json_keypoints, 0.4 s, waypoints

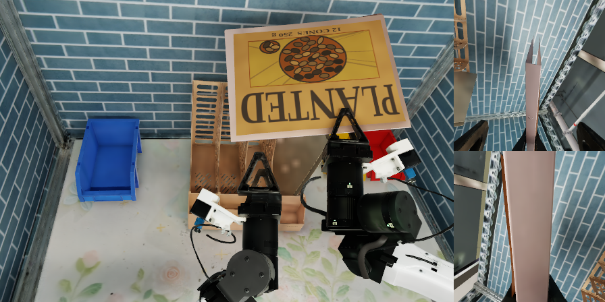R 386 -85 472, 92 -15 37, 33 -26 -91, 17. L 323 64 411, 94 -9 33, -29 26 92, 88. Camera 2 200 861, 62 -14 -77, -9 -99 10
{"right": {"points": [275.9, -67.3, 427.5, 379.9, -80.3, 488.9, 392.0, -90.0, 455.1]}, "left": {"points": [210.5, 75.6, 371.4, 307.6, 78.5, 460.4, 339.3, 50.4, 360.6]}}

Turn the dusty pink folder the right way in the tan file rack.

{"right": {"points": [276.0, -68.3, 430.6, 382.3, -83.6, 485.0, 389.0, -88.6, 466.9]}, "left": {"points": [245.3, 72.0, 386.4, 342.4, 75.4, 475.4, 374.2, 47.2, 375.6]}}
